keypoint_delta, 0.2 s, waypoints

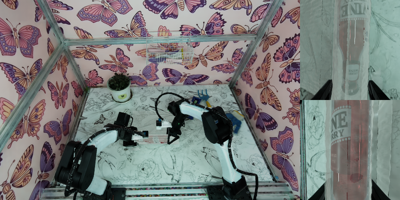R 92 858 402, -41 75 -51, 0 56 83, 54. L -96 840 399, 43 87 23, 3 24 -97, 57. Camera 889, -2 77 64, 100 2 0

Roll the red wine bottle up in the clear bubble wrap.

R498504481502468472502502486 L498508482494494461495524456
